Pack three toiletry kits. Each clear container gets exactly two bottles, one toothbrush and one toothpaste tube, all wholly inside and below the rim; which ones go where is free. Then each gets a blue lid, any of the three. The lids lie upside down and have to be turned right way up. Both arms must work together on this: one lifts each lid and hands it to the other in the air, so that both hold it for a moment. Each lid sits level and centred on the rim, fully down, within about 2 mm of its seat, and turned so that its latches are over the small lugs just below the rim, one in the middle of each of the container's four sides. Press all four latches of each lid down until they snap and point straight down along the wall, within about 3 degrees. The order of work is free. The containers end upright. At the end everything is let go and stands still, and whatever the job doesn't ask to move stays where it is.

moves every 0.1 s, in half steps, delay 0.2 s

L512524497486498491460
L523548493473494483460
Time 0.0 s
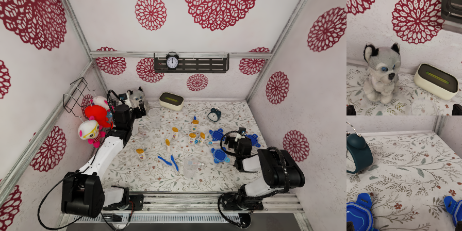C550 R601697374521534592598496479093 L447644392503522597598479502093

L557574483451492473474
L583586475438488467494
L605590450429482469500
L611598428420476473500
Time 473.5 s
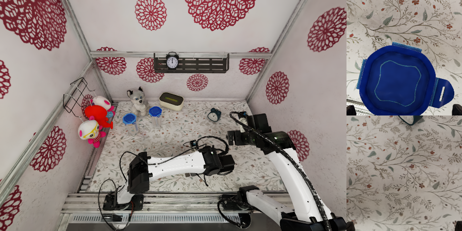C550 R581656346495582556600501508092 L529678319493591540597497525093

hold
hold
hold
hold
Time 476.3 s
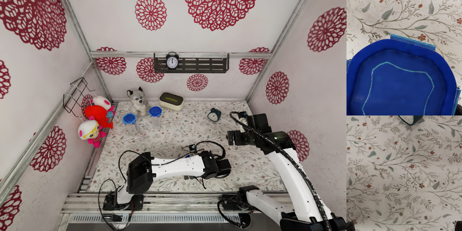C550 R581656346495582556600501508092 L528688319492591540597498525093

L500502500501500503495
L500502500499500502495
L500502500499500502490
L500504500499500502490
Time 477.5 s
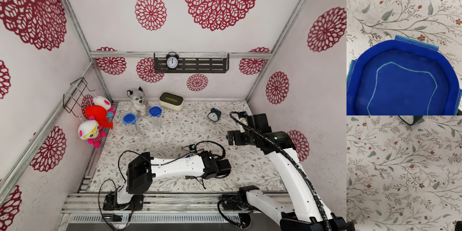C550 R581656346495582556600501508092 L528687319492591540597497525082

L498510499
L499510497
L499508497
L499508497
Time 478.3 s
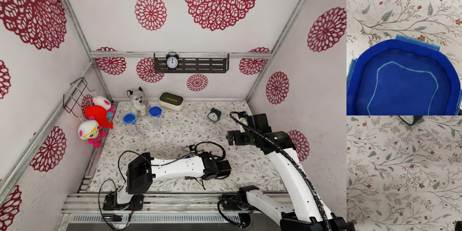C550 R581656346495582556600501508092 L528688319492591541597498524089

L498496499499500502500
L496490500
L493474501498498504500
L490460502499498506500
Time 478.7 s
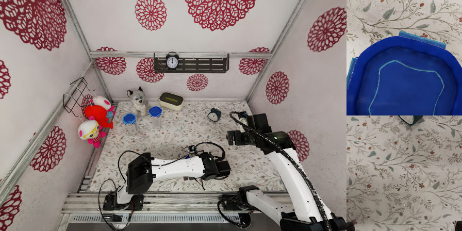C550 R581656346495582556600501508092 L527689318492591541597498524093

L492444503
L491440505
L491446505499500506500
L491452505497502505500
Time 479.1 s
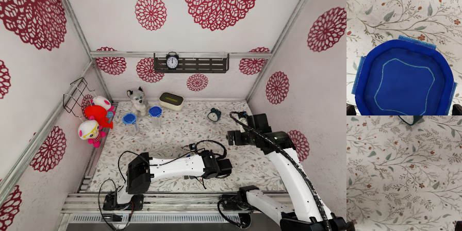C550 R581656346495582556600501508092 L528684318492591540597498524093

L487460514496504505500
L484466521493506506500
L471468537491510505500
L464464549488514501500
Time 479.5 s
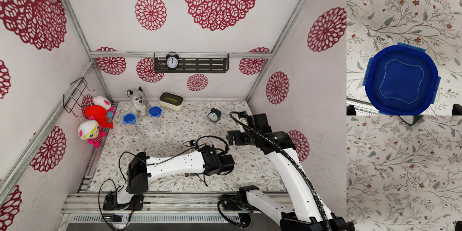C550 R581656346495582556600501508092 L528677319493592540597497524093

L443458564487520499500
L427446572487524494500
L407438580488528488500
L398436585490532484500
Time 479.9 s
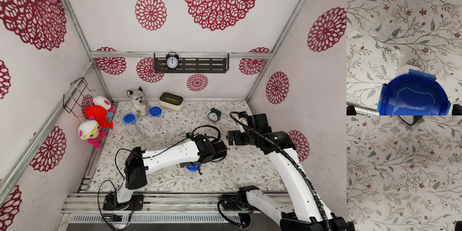C550 R581656346495582556600501508092 L521675328491594534598502521093

L383440580494536484500
L376442576500540482500
L369444562507544481500
L364444553513546482500
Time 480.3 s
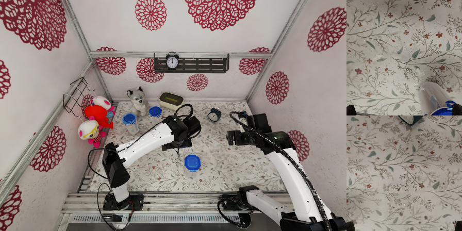C550 R581656346495582556600501508092 L500667343498596528599498515093

L361446537523550484500
L361450528532552488500
L362456508540550495500
L361456499548548501500
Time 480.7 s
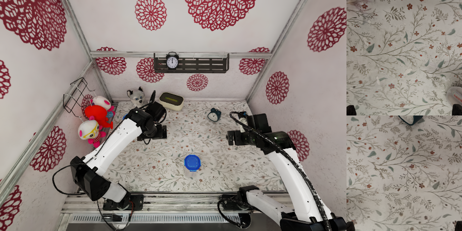C550 R581656346495582556600501508092 L473661350508595530600491503093

L382462489549540508500
L399466485547534513500
L434474489536522513500
L456480495527512508500
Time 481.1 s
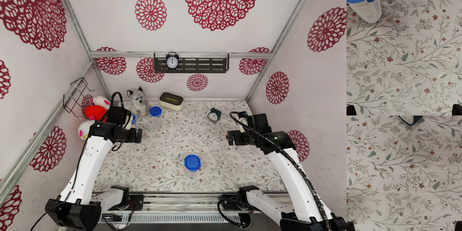C550 R581656346495582556600501508092 L446659347511589544599492492093

L481480507522510504500
L496480514519508502500
L505476518517508501500
L507476519515506501500
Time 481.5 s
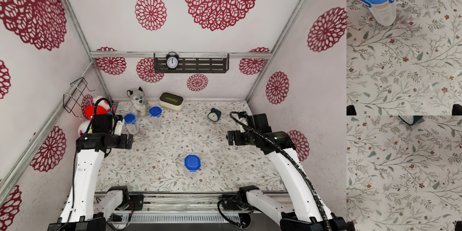C550 R581656346495582556600501508092 L438659343508586550599497488093

L506476516515506501500
L506476516516504499500
L505478513513504500500
L504484511509504500500
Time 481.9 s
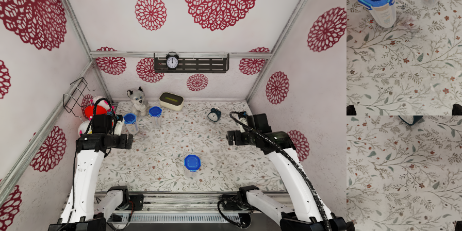C550 R581656346495582556600501508092 L438658343509585551599498487093

L501490507
L500494504
L501494503
L501496503
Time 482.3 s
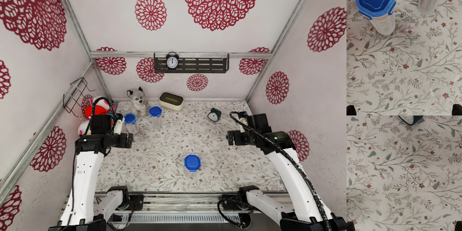C550 R581656346495582556600501508092 L439656345510583555599498485093

L499496502
hold
hold
hold
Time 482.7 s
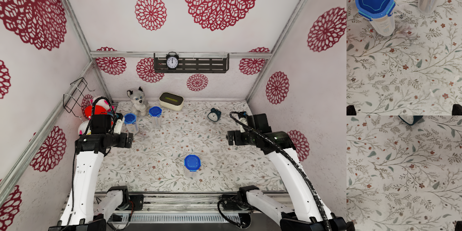C550 R581656346495582556600501508092 L439656345510583555599499484093

hold
hold
hold
hold
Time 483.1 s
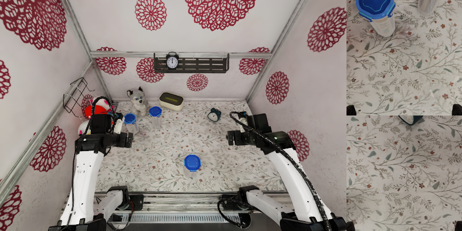C550 R581656346495582556600501508092 L439656345510582556599499484093

hold
hold
hold
hold
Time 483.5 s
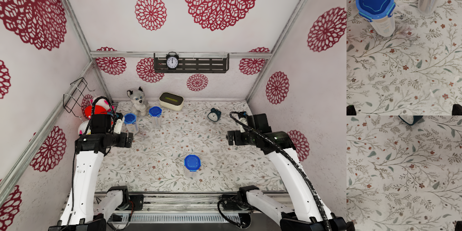C550 R581656346495582556600501508092 L439656345510582556599499484093

hold
hold
hold
hold
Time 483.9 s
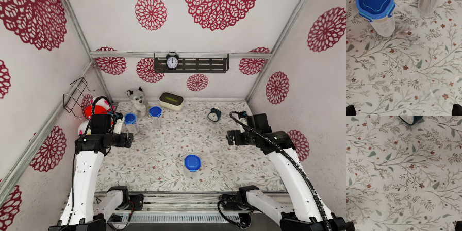C550 R581656346495582556600501508092 L439656345510582556599499484093

done
